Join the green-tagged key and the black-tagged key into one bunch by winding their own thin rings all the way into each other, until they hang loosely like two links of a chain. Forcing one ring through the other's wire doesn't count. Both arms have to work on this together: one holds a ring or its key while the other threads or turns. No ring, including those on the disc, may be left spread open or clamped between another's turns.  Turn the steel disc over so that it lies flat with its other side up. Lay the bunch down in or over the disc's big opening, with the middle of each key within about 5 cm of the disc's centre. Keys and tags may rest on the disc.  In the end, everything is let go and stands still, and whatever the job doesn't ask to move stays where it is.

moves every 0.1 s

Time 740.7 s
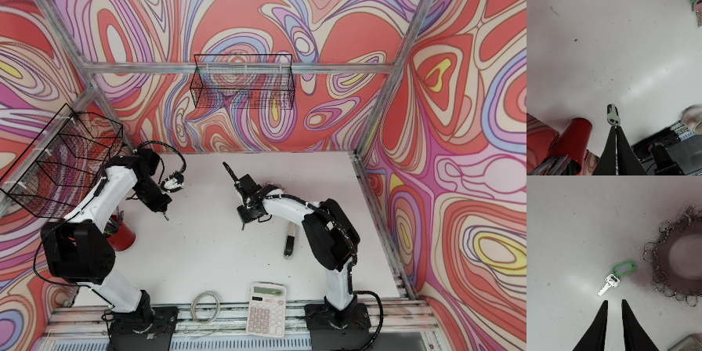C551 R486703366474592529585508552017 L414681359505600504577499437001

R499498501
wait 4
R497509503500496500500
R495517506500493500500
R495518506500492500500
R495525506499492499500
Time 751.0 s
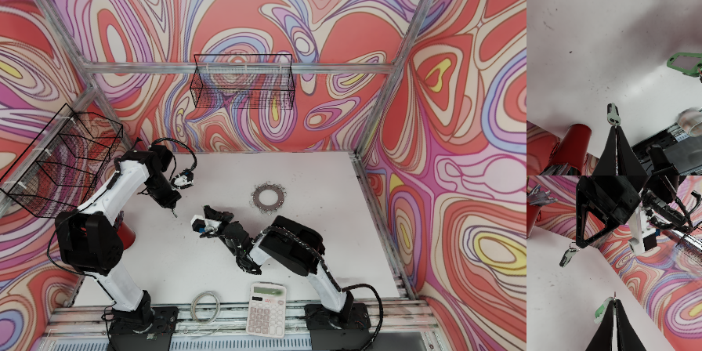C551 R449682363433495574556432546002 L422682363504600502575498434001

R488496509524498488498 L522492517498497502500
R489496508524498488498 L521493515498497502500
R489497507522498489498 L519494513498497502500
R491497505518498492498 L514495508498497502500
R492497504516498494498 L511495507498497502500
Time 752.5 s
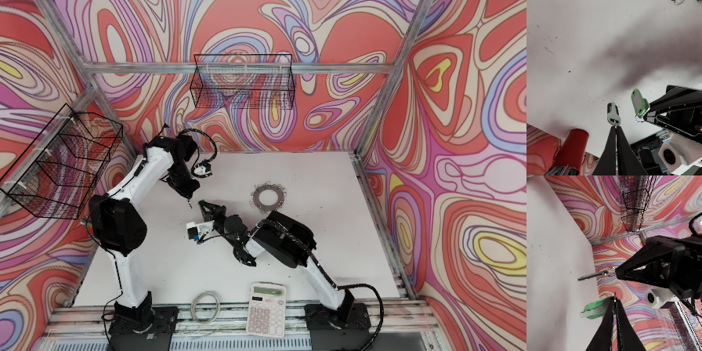C551 R443682368427489567523403510002 L434680372500600498577498436001

R496498501505499503498 L500497502
R496498501504498504498
R496498501503498504498
R497499501503499505498
R498499501502499504498
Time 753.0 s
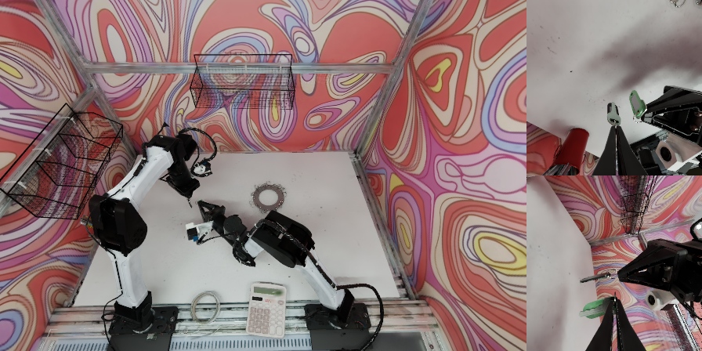C551 R442682368426487566524403508002 L434680372500600498577499437001

R500498501502500503498
R500495500
R501495501
hold
hold
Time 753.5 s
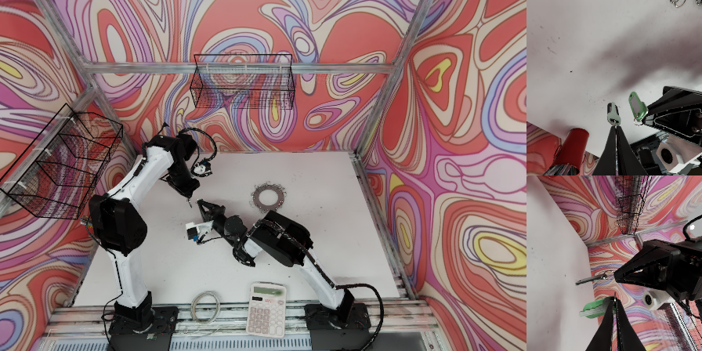C551 R442681368427484566527404506002 L434680372500600498577499437001

R500503500
R499503500
R499503500
R500503500
R499502500
R500502500
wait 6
R499502500
R505502495 L497513502504500496500
R510501491 L494526504509500492500
R515501487 L492536504513500489500
R518496485 L492531511520500485500
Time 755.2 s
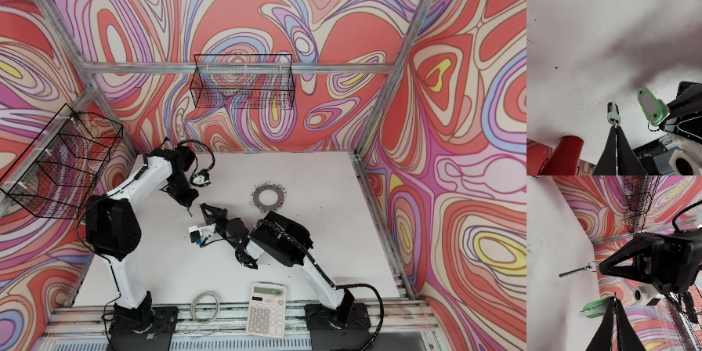C551 R445687367426490566522403509002 L431691368503600497578496438001

R519484484502500504498 L495522519526501483500
R519474484504500506498 L497520522527502482500
R514468487505500508498 L497516518526502484500
R509467491505500508498 L496512513524503485500
R505471494505500508498 L494506507522503487500
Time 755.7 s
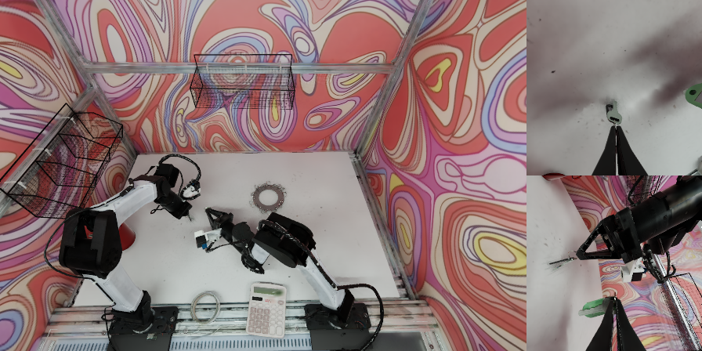C551 R449688363426491566521403510002 L427703367519597518579496438001

R504475494504500506498 L492507501519503489500
R504476494503500506498 L492508498516503490500
R504477494503500505498 L492505498516503491500
R503479495503500505498 L497497504515503493500
R501484496502500504498 L498496504514503494500
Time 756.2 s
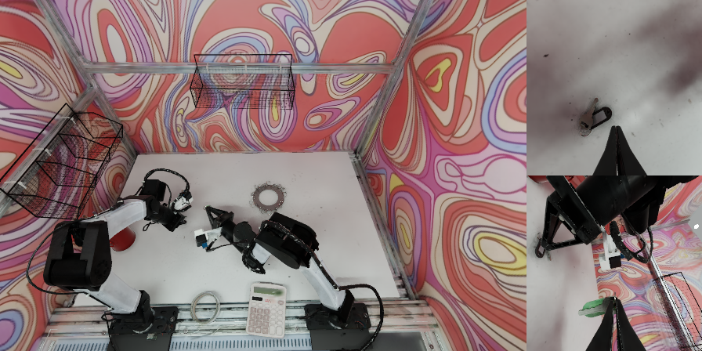C551 R450683363426487566524403507002 L422709363526593527579496439000

R500492497501500503498 L499496504513503494500
R501498499 L498498501510503495500
L497499500509503495500
R501498500 L499497502509503496500
R501497500 L499498501509503496500
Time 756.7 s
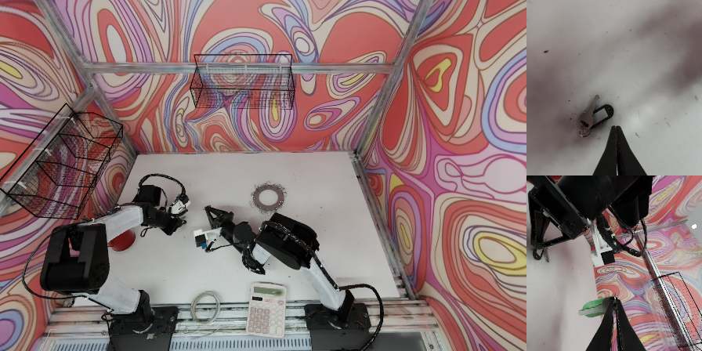C551 R450682362426486566525403507002 L420712361529591530578496438000

R501497500 L500496502508502497500
R501498500 L499496502508502497500
R500497500 L499497501507502497500
R500497500 L499498500507502497500
R500497500 L500496501506502497500
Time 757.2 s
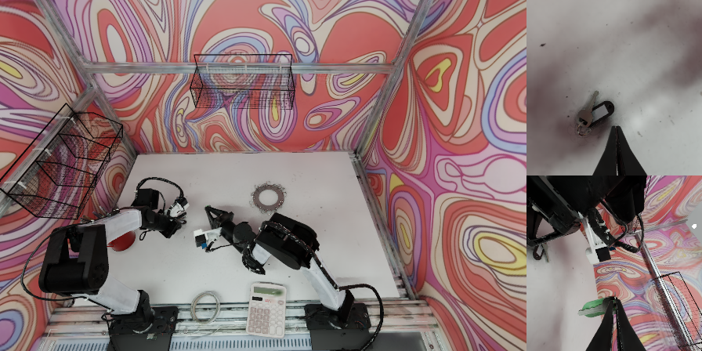C551 R450682362426486566525404508002 L419714360529590532578496438000

R500497500 L501494503507502497500
R500497500 L502493504507502497500
R500497500 L502493504506502497500
R500497500 L502493503506502498500
R500497500 L502493503506502498500
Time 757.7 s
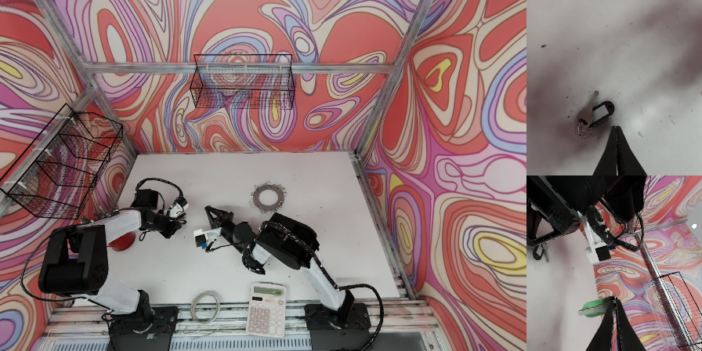C551 R450682362426486566525404508002 L419714360530589533578497437000

R501497500 L502494503505502498500
R501497500 L501496503503501498500
R501497500 L501498502
R500497500
R500497500
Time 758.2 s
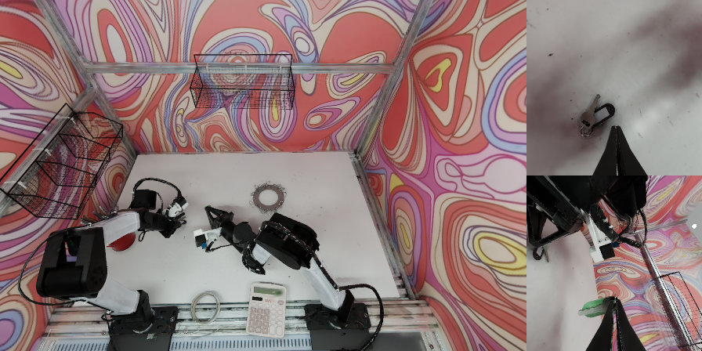C551 R450682362426486566525404508002 L419712361532587536577498436000

R501497500
R501497500
R500497500
R501497500
R500497500
R500497500
R500497500
R501497500
R500497500
R500497500
R501497500
R500497500
R500497500
R501497500
R500496500 L493499502495496502514
R501496500 L486498505490493504509
R500496500 L487497506491493504506
R500496500 L484499509490492505504
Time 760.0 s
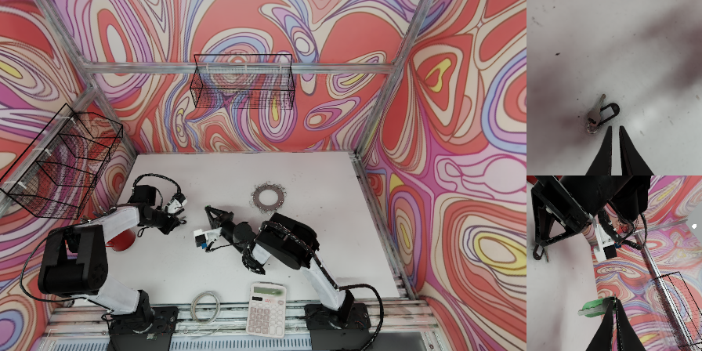C551 R450682362426486566525404508002 L418710363530590533579497439010

R501496500 L483504503488491505506
R500496500 L481506503486491505500
R500496500 L485505502490492504500
R500496500 L486505501491493503506
R501497500 L487505500491494503506
